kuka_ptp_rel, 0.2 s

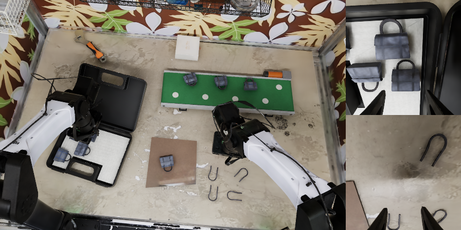R joints 27 97 62 -49 5 31, 286 -167 61, 13 -2 -99, -8 -100 1, 47. L joints -8 100 64 -53 -5 -83, 304 283 54, 1 10 -100, 97 -26 -1, 55. Camera 62 -3 875, 37 2 -93, 8 -100 1

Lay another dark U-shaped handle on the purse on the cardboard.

R: PTP_REL {A1 4.23, A2 -2.23, A3 -4.31, A4 1.00, A5 0.27, A6 5.29}
R: GRIP(46.5)
L: GRIP(53.9)
